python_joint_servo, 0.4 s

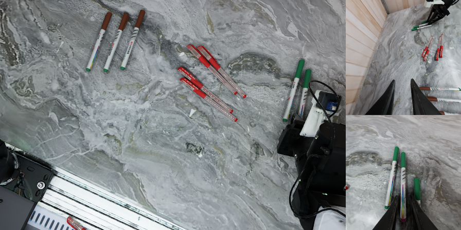R joints 16 94 26 23 3 3, 343 -218 14, 68 14 -72, 19 -98 -1, 25. L joints 0 117 95 -45 49 80, 457 173 160, 24 -76 -61, -96 -9 -26, 29. Camera 145 -10 746, 13 6 -99, 41 -91 0
right.servo_j([0.274, 1.635, 0.448, 0.398, 0.050, 0.047])
right.gripper.move(0.025)
left.servo_j([-0.007, 2.034, 1.651, -0.789, 0.856, 1.397])
left.gripper.move(0.029)

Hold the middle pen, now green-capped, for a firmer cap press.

right.servo_j([0.278, 1.660, 0.456, 0.415, 0.053, 0.049])
left.gripper.move(0.030)
